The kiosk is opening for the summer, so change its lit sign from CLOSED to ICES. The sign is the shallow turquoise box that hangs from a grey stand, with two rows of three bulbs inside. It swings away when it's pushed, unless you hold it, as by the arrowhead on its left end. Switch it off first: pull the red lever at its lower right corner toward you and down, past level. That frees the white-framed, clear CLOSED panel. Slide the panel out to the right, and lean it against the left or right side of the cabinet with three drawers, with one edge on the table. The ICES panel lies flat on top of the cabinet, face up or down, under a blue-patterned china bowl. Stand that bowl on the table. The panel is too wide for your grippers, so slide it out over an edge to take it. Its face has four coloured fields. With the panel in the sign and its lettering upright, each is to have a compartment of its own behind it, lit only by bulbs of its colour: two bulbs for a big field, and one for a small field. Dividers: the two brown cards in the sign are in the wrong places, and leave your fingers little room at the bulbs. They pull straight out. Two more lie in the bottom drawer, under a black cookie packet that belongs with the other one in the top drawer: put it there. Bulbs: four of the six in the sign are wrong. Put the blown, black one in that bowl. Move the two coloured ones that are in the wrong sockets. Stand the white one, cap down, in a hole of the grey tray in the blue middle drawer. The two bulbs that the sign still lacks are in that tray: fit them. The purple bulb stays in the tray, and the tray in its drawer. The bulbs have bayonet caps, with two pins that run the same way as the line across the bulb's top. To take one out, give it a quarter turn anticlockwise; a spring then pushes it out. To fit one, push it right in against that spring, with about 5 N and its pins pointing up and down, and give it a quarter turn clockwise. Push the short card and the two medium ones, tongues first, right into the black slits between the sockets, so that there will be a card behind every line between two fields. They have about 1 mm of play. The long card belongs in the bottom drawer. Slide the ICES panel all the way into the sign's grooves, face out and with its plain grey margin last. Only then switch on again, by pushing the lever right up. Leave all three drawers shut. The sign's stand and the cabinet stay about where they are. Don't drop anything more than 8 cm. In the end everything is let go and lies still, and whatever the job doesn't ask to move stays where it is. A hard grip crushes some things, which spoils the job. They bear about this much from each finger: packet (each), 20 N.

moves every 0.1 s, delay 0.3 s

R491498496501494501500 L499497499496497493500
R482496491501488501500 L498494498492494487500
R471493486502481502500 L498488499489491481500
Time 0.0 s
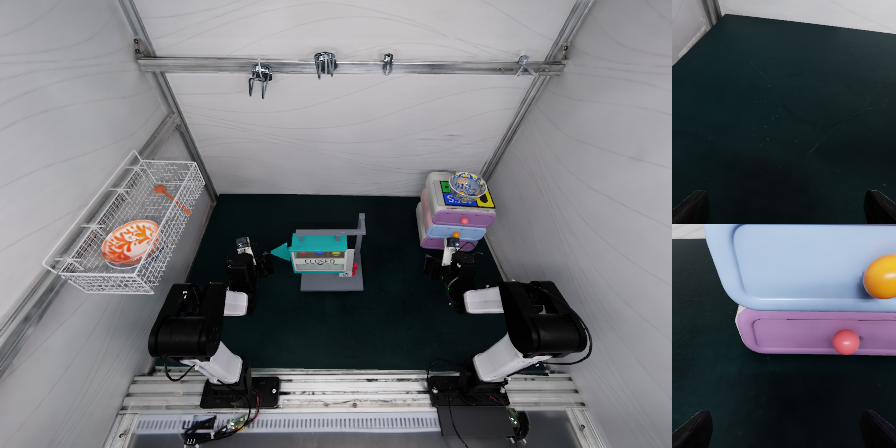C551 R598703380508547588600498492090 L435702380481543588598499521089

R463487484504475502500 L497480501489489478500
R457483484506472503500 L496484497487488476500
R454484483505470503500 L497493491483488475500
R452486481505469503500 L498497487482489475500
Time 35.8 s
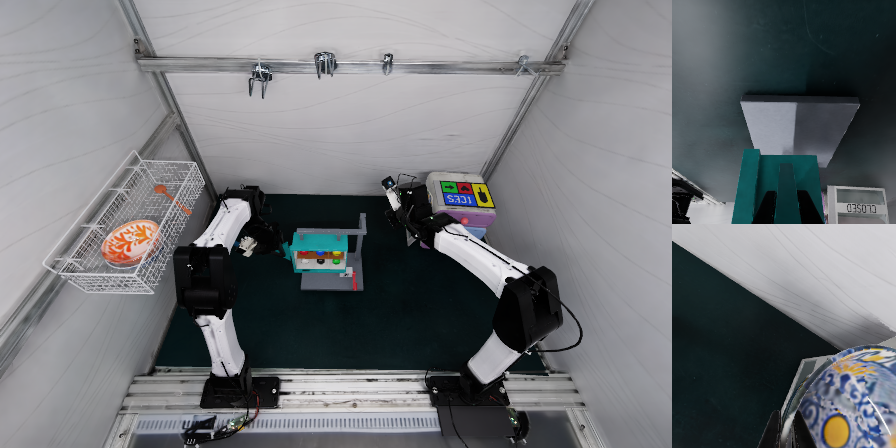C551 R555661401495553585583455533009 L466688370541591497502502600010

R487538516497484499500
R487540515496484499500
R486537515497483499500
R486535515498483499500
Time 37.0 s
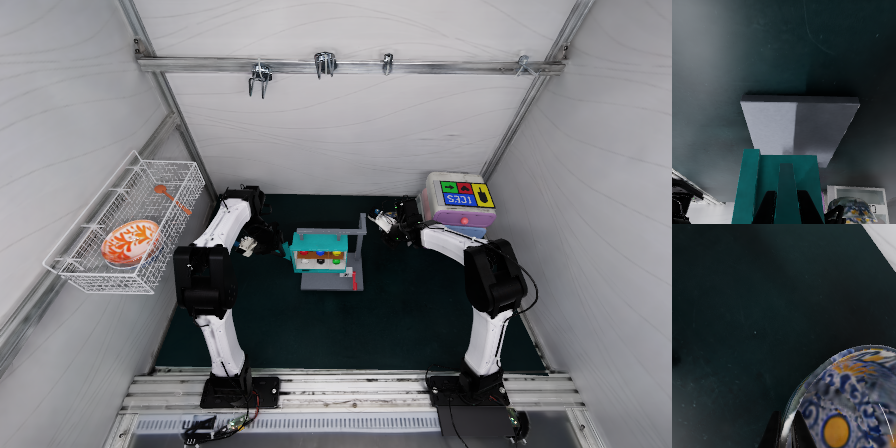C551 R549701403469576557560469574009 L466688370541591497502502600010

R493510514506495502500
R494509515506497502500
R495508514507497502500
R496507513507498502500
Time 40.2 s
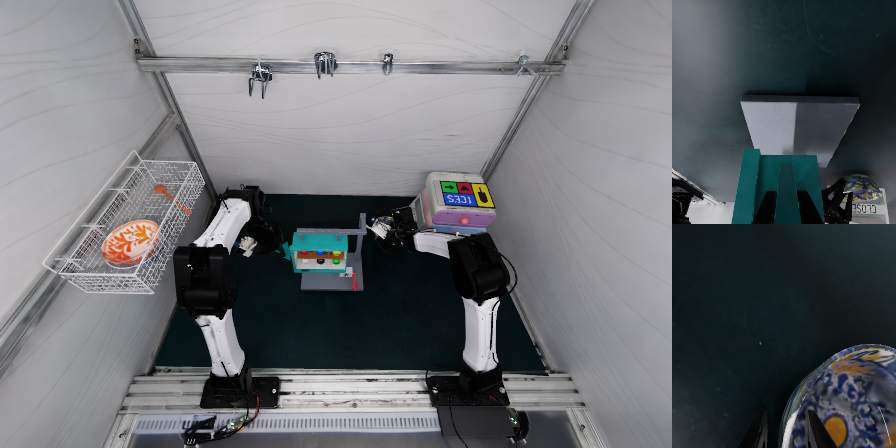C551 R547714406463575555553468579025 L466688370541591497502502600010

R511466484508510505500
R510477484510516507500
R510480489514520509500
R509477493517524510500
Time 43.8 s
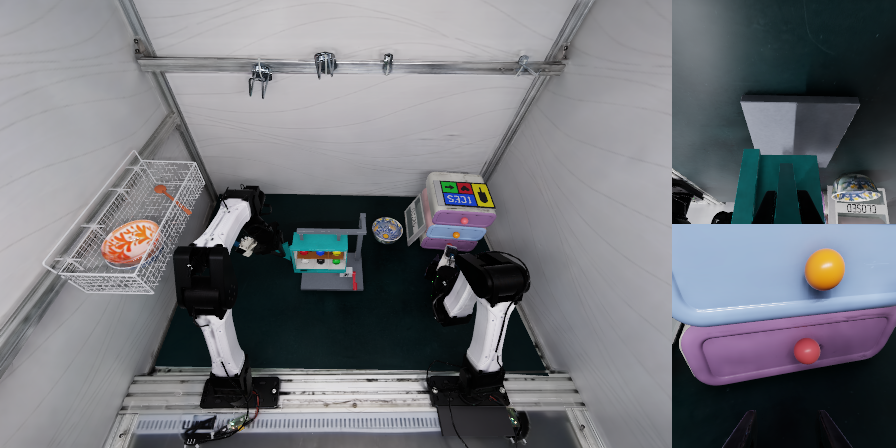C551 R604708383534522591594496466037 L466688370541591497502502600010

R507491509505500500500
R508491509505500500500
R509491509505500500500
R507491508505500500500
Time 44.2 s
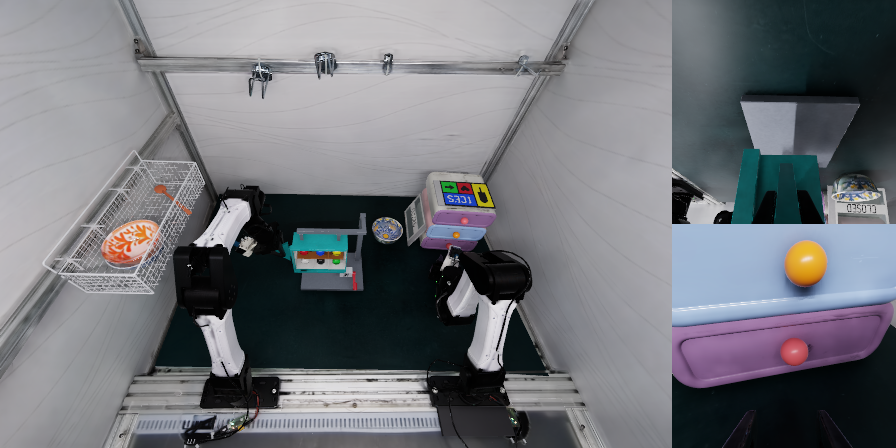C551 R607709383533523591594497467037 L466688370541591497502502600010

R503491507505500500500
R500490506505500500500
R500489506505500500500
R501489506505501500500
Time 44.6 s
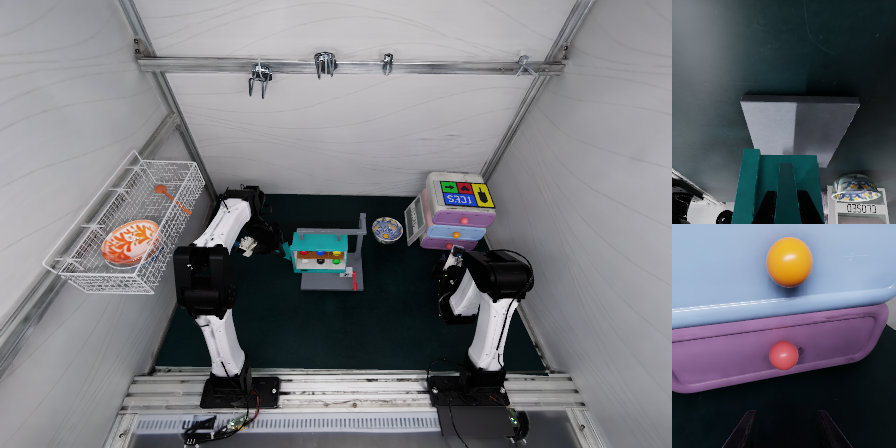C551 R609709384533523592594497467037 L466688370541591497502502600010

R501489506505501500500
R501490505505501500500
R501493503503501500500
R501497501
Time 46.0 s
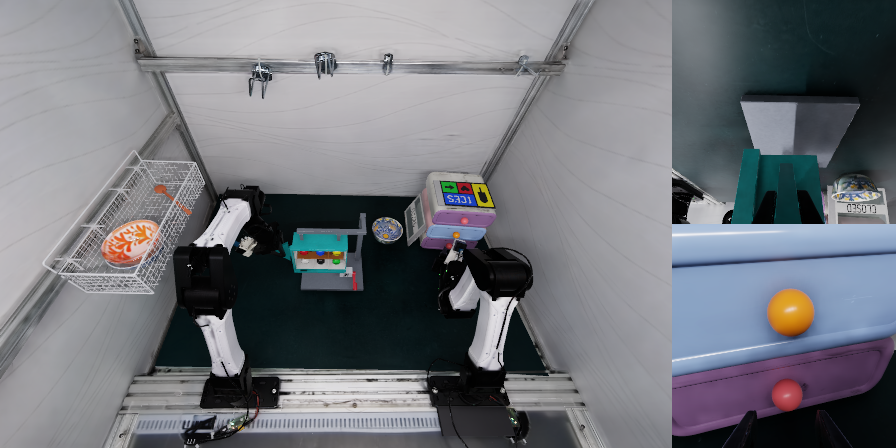C551 R611705390534516593594500466037 L466688370541591497502502600010

R502512504496499500500
R503511504496499500500
R503511505496499500500
R502510507496499500500
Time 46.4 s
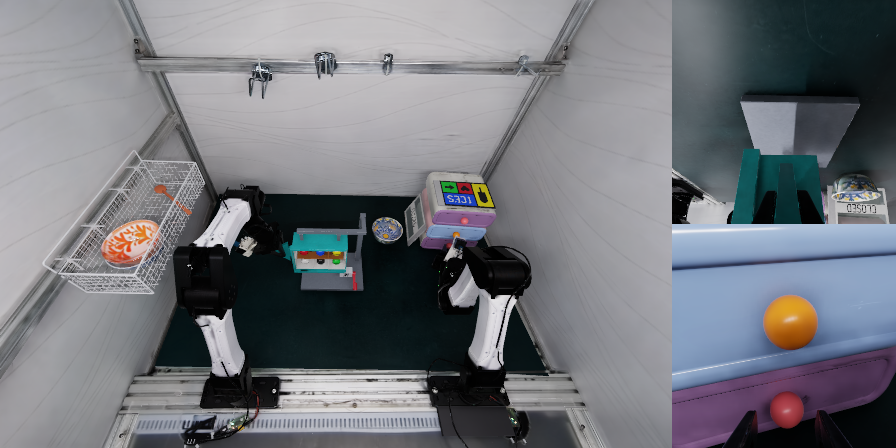C551 R612705393535515593594500465037 L466688370541591497502502600010

R500510505496499500500
R500511502495498500500
R499511499495498500500
R499511499495498500500
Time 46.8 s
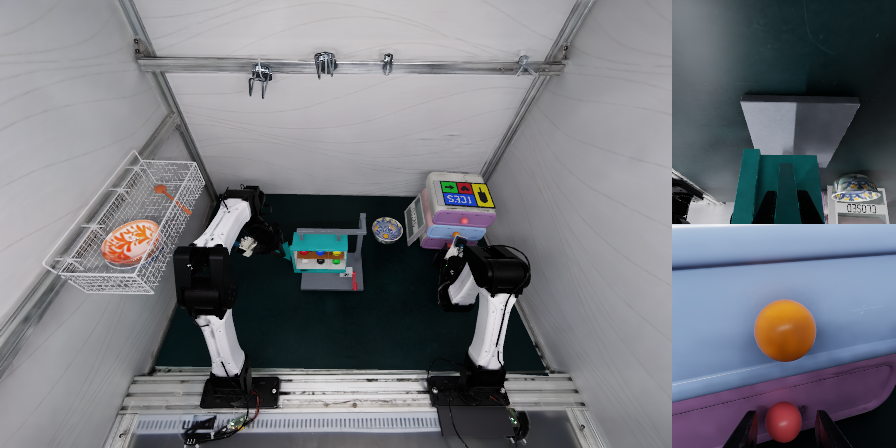C551 R613706395535515592593501464037 L466688370541591497502502600010

R499510499496499499500
R499509499496499499500
R499508499497499500500
R499505500
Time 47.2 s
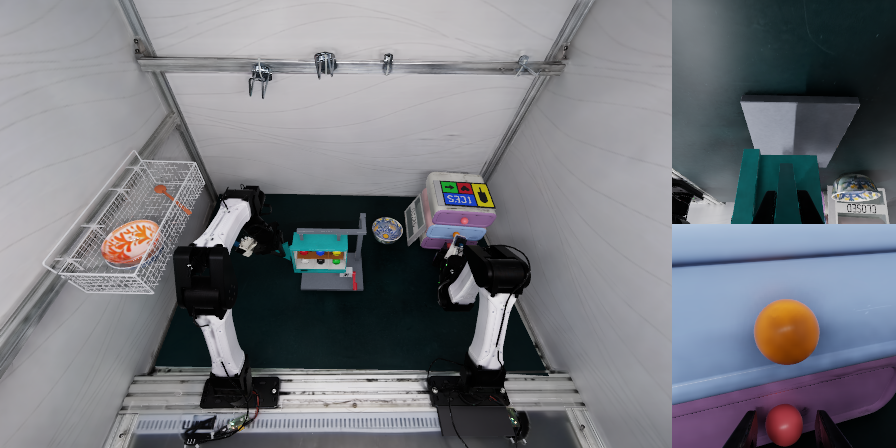C551 R613706395535516592593500465037 L466688370541591497502502600010

R500502500
hold
hold
hold
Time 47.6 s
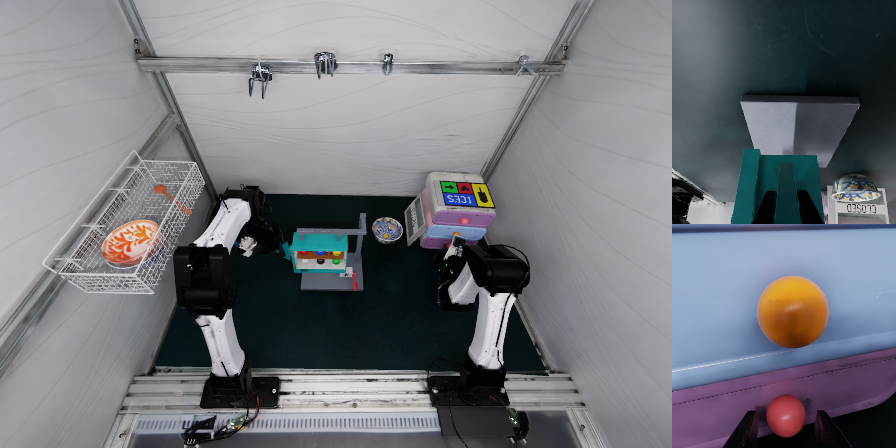C551 R613708395534518592594499466037 L466688370541591497502502600010

R501500503500500500495
R502500505500500500495
R502500505500500500491
R501501502500500500491
R501501501500500500491
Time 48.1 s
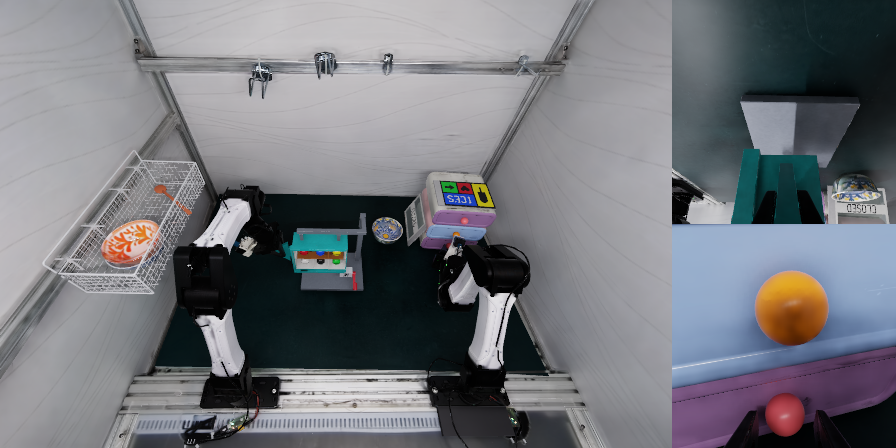C551 R613708395534518592594499466034 L466688370541591497502502600010

R502501501500501500491
R501500501500501500491
R501500500500501500495
R500500501500500500495
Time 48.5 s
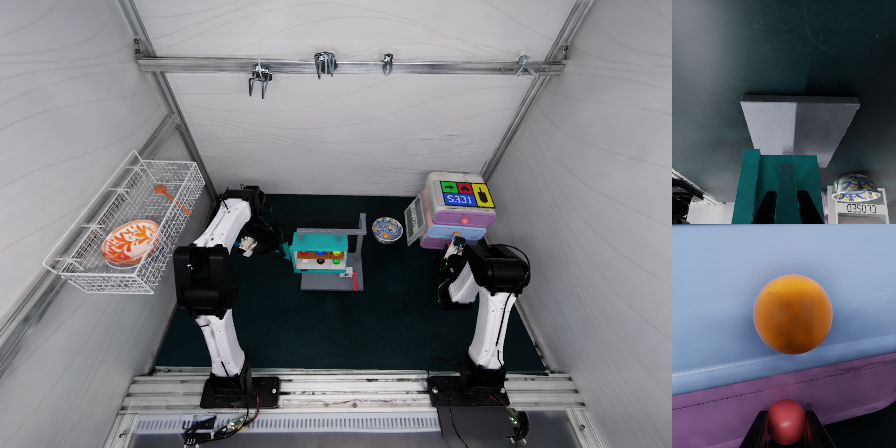C551 R613709396533518592594499466024 L466688370541591497502502600010

R500498497499500500495
R499497494499500500506
R499496489
R499495483497500501500
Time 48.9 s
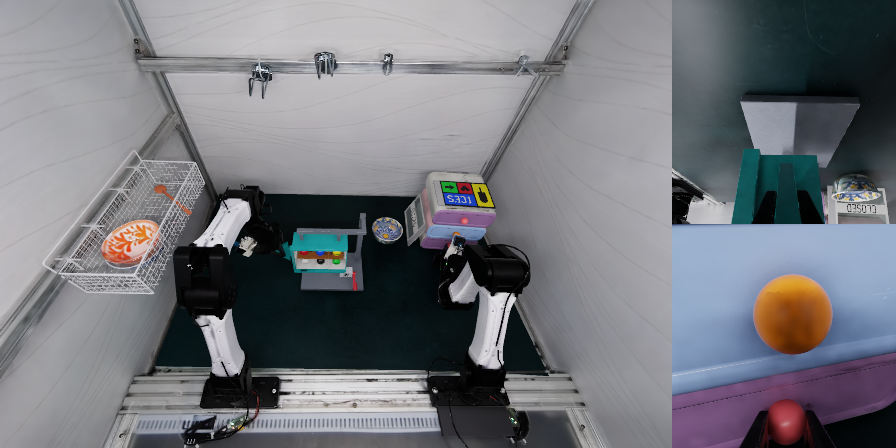C551 R613709396533518592594499466023 L466688370541591497502502600010

R498493477496500501500
R498492475495500502500
R498490474495501502500
R498489473496501502500
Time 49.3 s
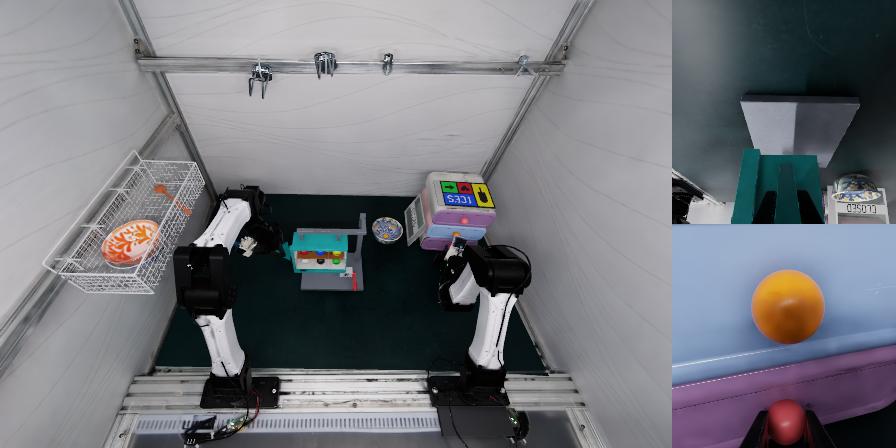C551 R613709394533520592594499466023 L466688370541591497502502600010

R498487472496501502500
R499486472497501502500
R499484472497502502500
R499482472498502503500
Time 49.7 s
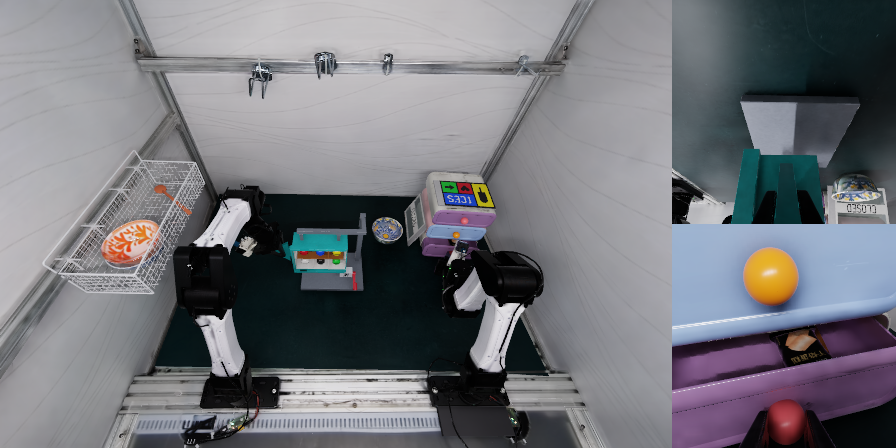C551 R612709386532528591594499467024 L466688370541591497502502600010

R499481473499502503500
R499481473499502503500
R499482475500502503500
R499482475500502503500
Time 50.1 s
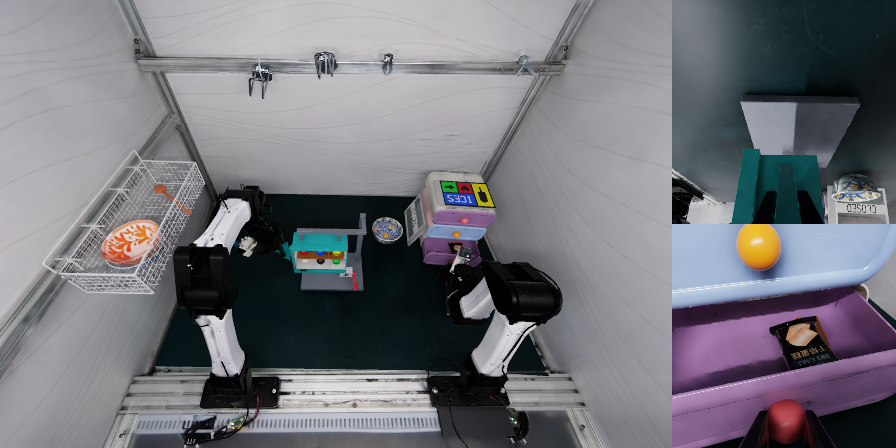C551 R611708377531537588594498467023 L466688370541591497502502600010

R499484476499502504500
R499485478499502504500
R498486480499502503500
R498489481499502503500
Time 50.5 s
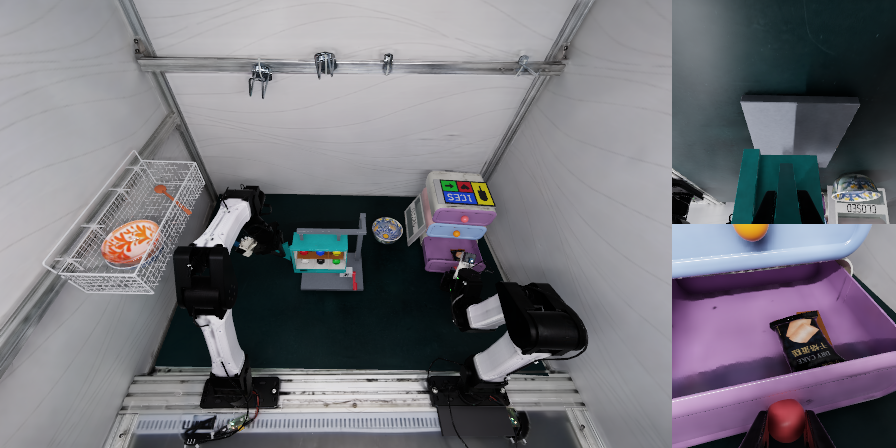C551 R611707368530544585595498468023 L466688370541591497502502600010

R498493482499502503500
R498495483499502503500
R499494489501502503500
R499494491501501502500
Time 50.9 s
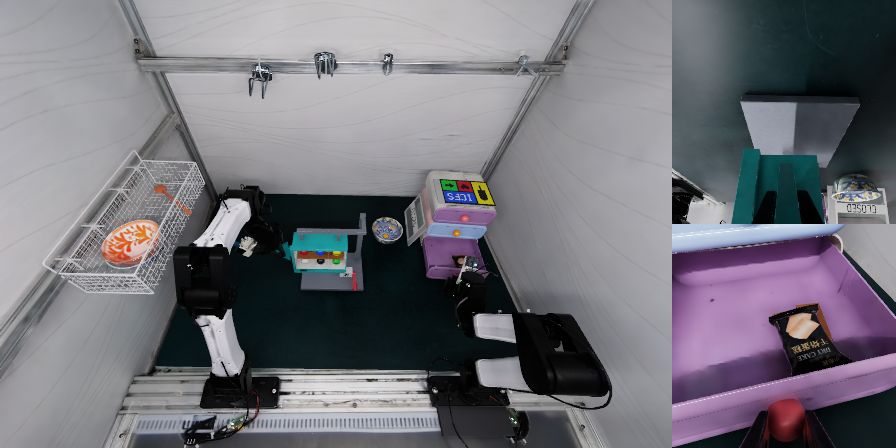C551 R610706361529552581594498467023 L466688370541591497502502600010

R499493494502501501500
R499492495502501501500
R499492497503501501500
R499495497502501501500
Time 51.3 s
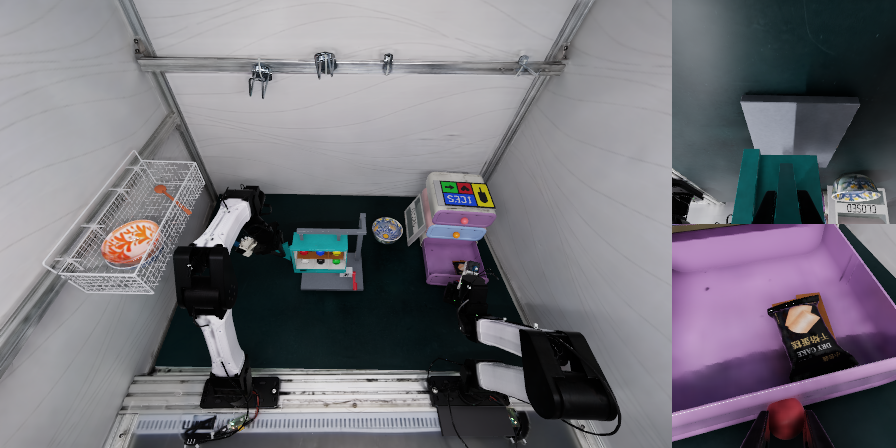C551 R610708357528557577594498467022 L466688370541591497502502600010

R499498497501501501500
R499500496
R499500496
R499500496
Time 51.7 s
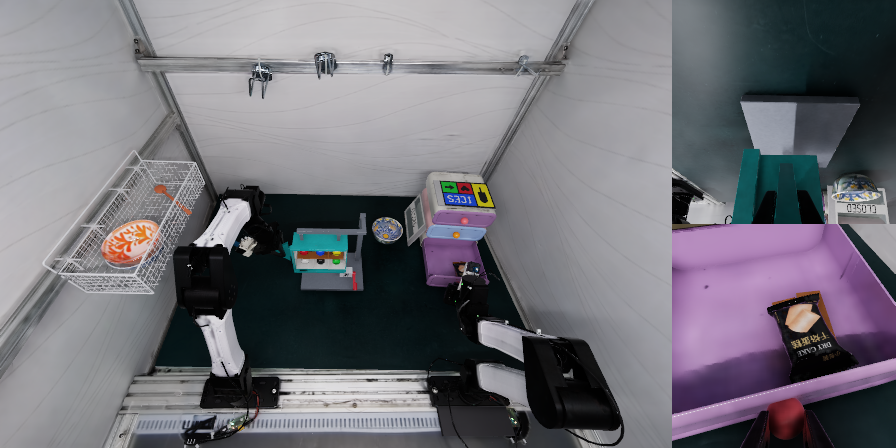C551 R609708356528558576594498467022 L466688370541591497502502600010

R499500496
R500500496
R499500496
R499500496
R500500497
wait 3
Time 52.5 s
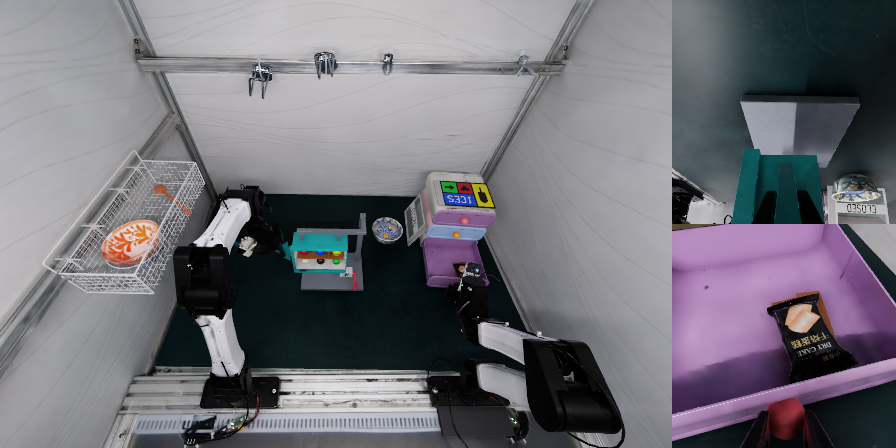C551 R609708355528558577594498467022 L466688370541591497502502600010

hold
R500500500499500500518
R500500500499500500518
R500499501499500499511
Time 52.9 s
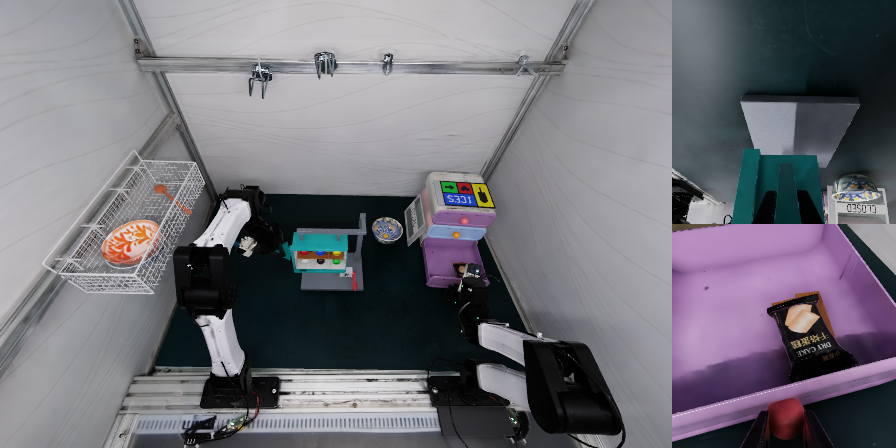C551 R609708355528558577594498466022 L466688370541591497502502600010

R499498501
R500498502
R500497502
R499489498
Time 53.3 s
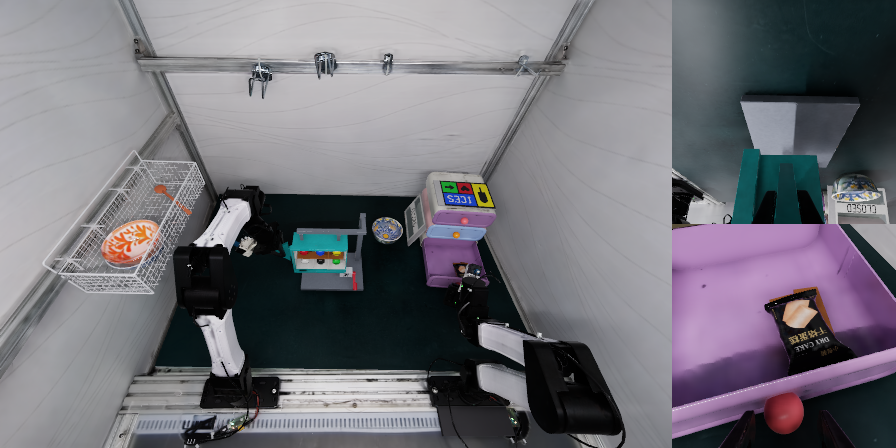C551 R609709354528558576594500465039 L466688370541591497502502600010

R497480493
R498468489499498499500
R500465486496497500500
R505465482488493499511
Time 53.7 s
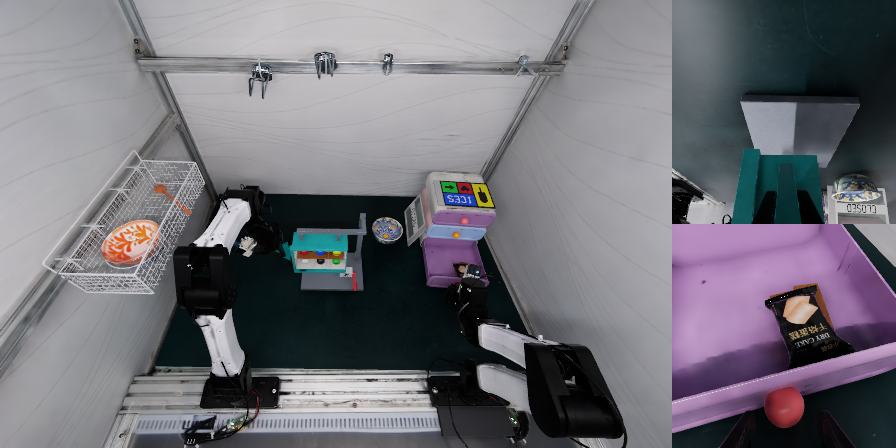C551 R609707353529558576594499466039 L466688370541591497502502600010

R508468478480488499511
R509474481474484499512
R504480485472480500507
R499499497472476502508
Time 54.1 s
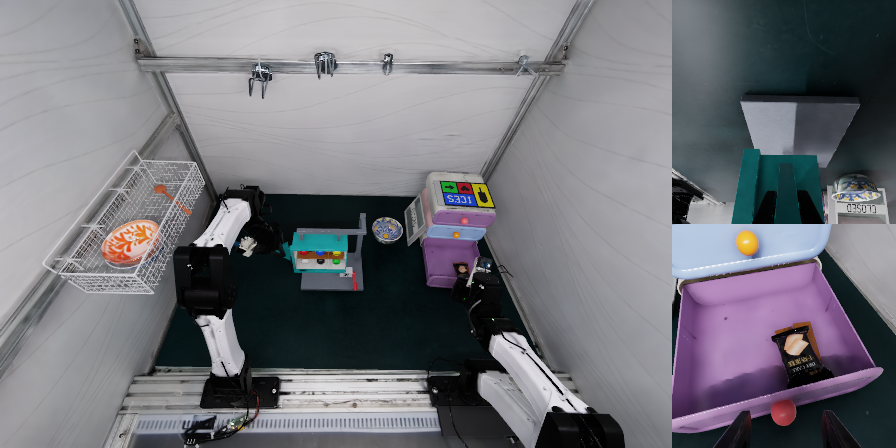C551 R611689351528556578594498467050 L466688370541591497502502600010

R497514507472475504500
R496528517475476505500
R496529525481478505500
R496520523488482504500
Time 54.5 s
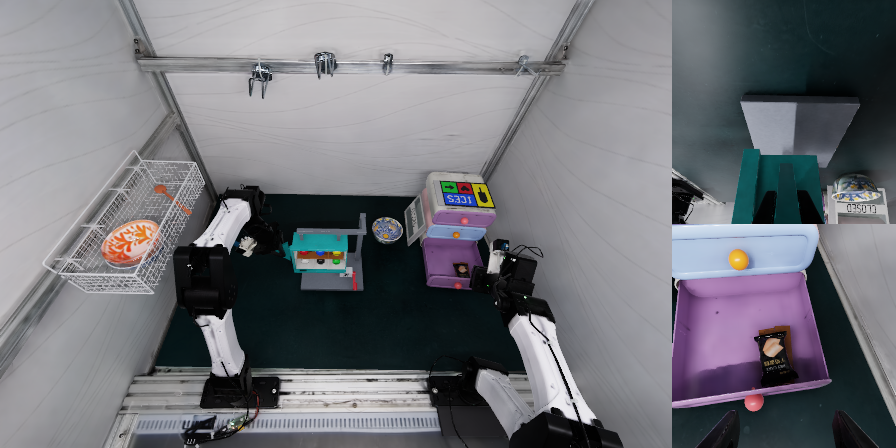C551 R616680351521569569597491479059 L466688370541591497502502600010

R498517527492485504500
R500515528493487504500
R501517528494488504500
R501516524494489503500
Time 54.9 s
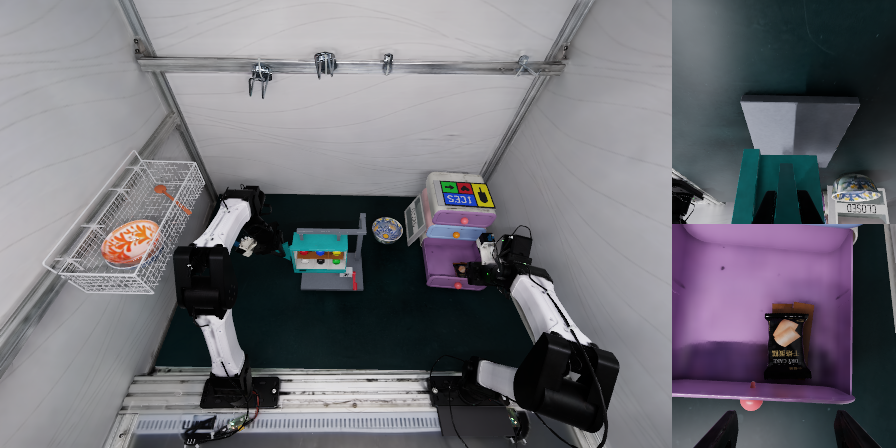C551 R617691358506585552600493500060 L466688370541591497502502600010

R500510515497492503500
R500507514498493503500
R499507512498494503500
R500508513497495504500
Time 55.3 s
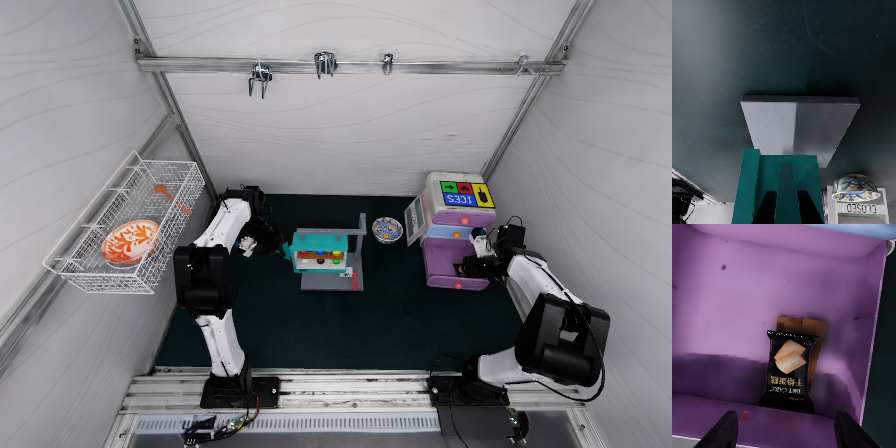C551 R618696365501589546600495508060 L466688370541591497502502600010

R499509510497495504500
R498508508497495504500
R498508507497496504500
R498509507496496504500
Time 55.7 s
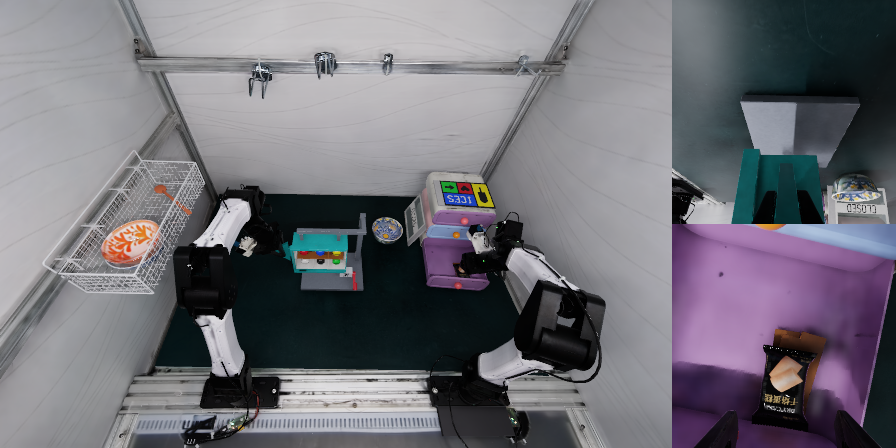C551 R619698369499590544599495513060 L466688370541591497502502600010

R498509507496496504500
R497508504497496504500
R496506501498497504500
R496505500498497504500
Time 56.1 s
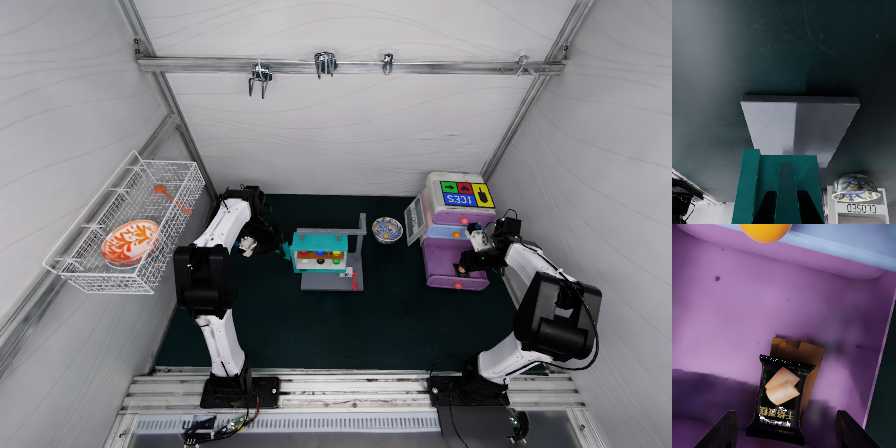C551 R619699371498590543599496515060 L466688370541591497502502600010

R496504500498498504500
R496504500498498504500
R496504500499498504500
R497504500499498504500
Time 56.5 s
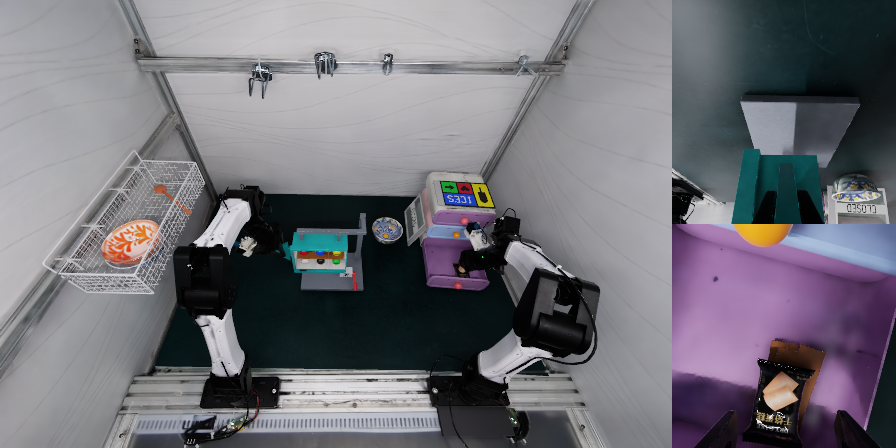C551 R619700372497591542599496516060 L466688370541591497502502600010

R498503499499499503500
hold
hold
hold
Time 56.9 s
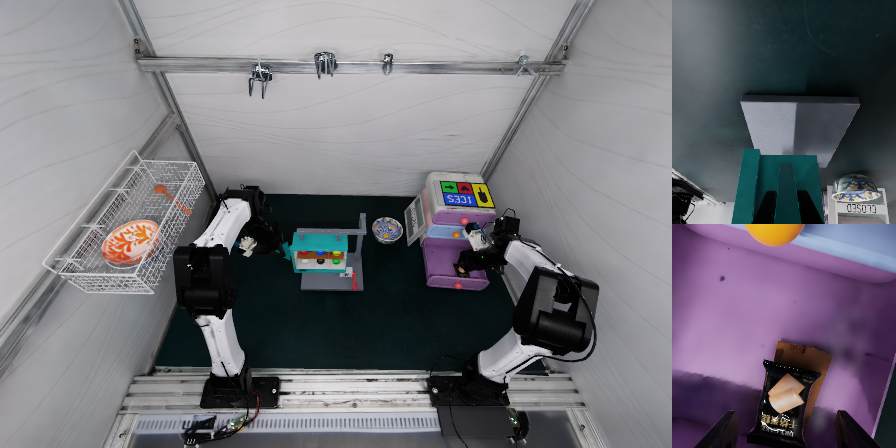C551 R618701372494591541598499518060 L466688370541591497502502600010

hold
hold
R502505500499508499500
R502511500499515499500
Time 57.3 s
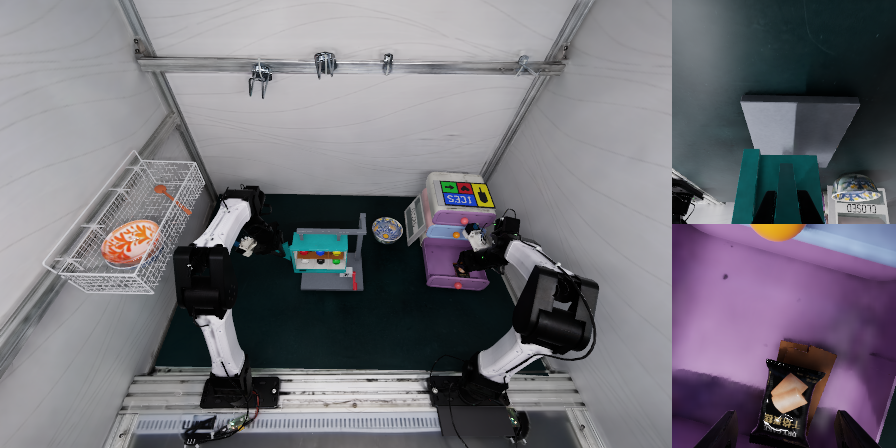C551 R618701372492591540598500518060 L466688370541591497502502600010

R504517499498522499500
R503522498497526499500
R503524497497524499500
R504523498498521498500
R504518498499515498500
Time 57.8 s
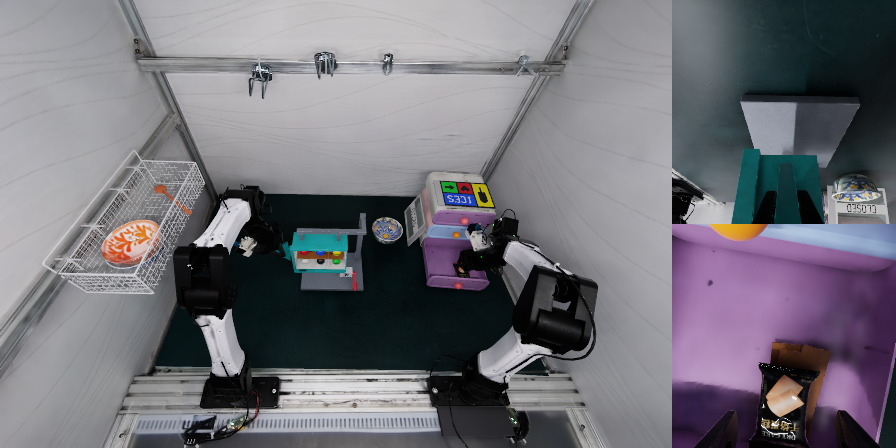C551 R619703372497591540600501506060 L466688370541591497502502600010

R503515499499510498500
R502514500500506498500
R501515499500504498500
R500516497499503498500
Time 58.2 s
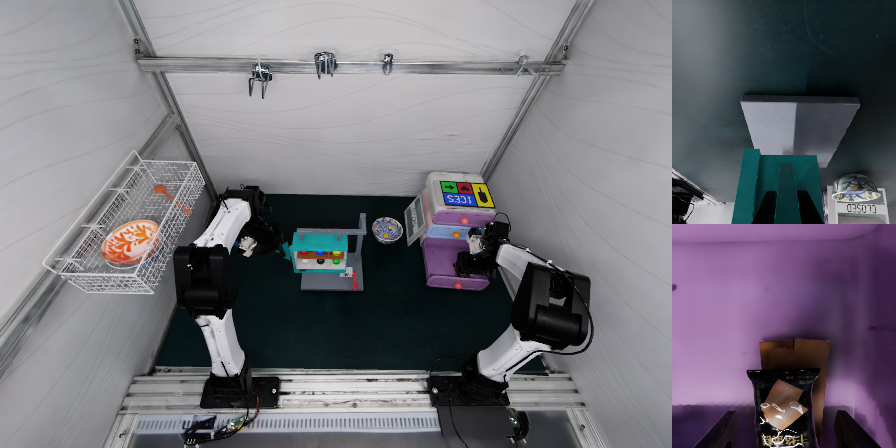C551 R620708372503593538599501488060 L466688370541591497502502600010

R500516497499502498500
R500515498500502497500
R499514498500502497500
R499511497500502498495
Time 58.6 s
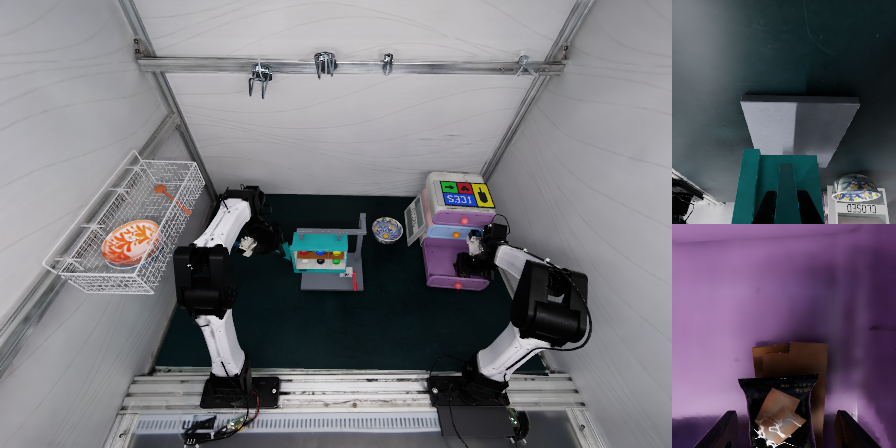C551 R620711372504593538599501486060 L466688370541591497502502600010

R499508498500501498495
R500506498500501498495
R499507497
R499507496
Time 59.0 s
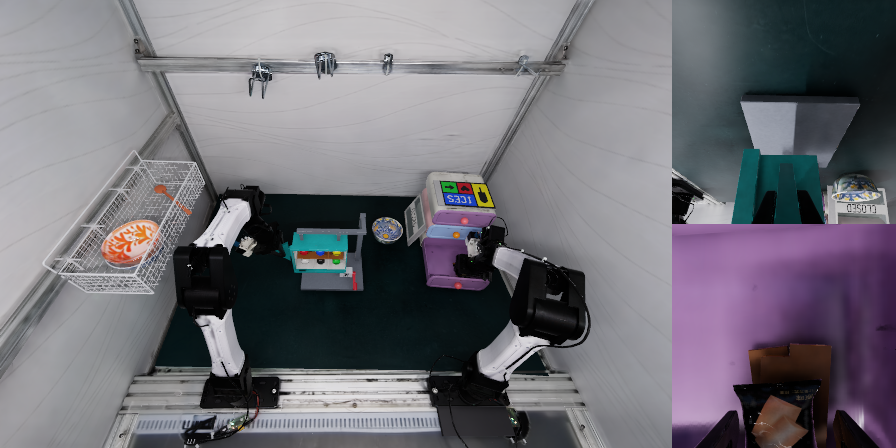C551 R620713372505592538599501486056 L466688370541591497502502600010

R499506497
R500503498
hold
R500501499499501500495
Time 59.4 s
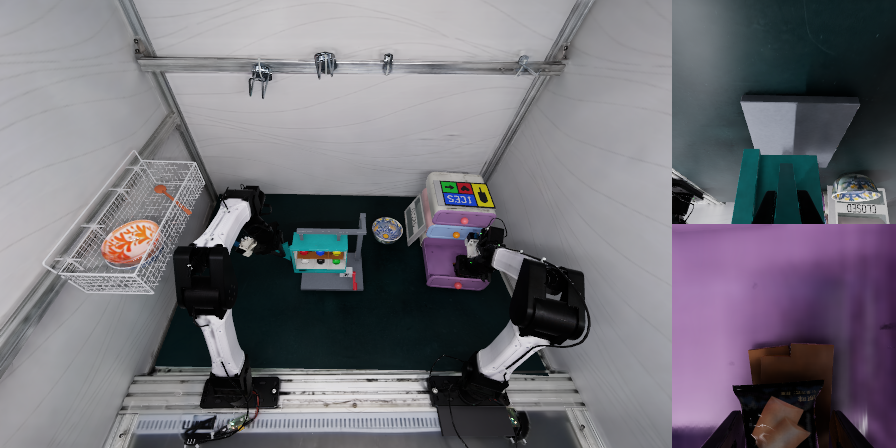C551 R620714372505592538599500486054 L466688370541591497502502600010

R500501499499500500495
R499501499499500500495
hold
hold
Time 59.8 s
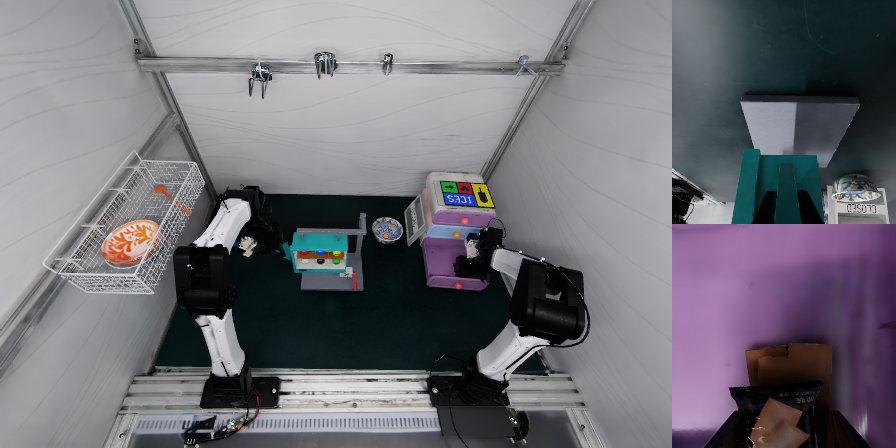C551 R620714372507592538599499485051 L466688370541591497502502600010

hold
hold
hold
R500500499499500500495
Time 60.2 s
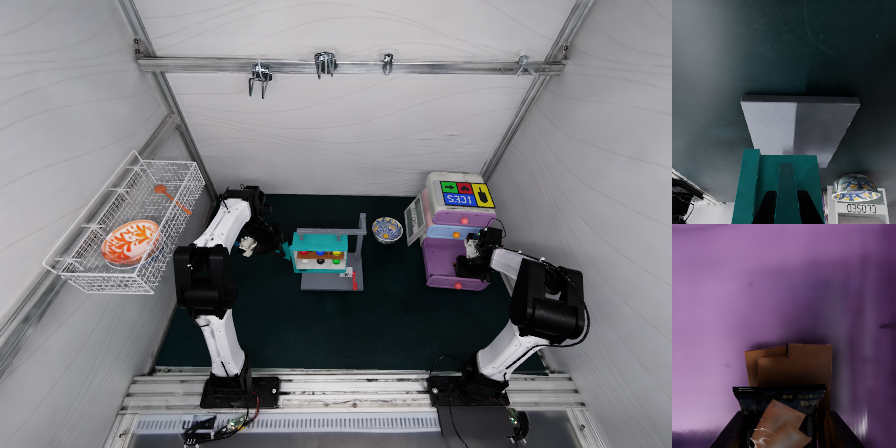C551 R620714372507592538599499485048 L466688370541591497502502600010

R500500499499500500495
hold
hold
hold
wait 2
